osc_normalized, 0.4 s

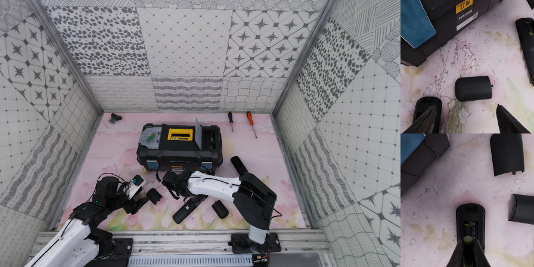R 200 -74 69, 26 -26 -93, -74 -67 -2, 9. L 193 180 89, 47 -52 -71, -74 -67 0, 69. Camera -86 -51 896, 60 -4 -80, -3 -100 2

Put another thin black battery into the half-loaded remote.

[-0.001, 0.001, -0.002, 0.000, 0.003, 0.005, 1.00, 0.000, 0.000, 0.000, 0.000, 0.000, 0.000, -0.51]
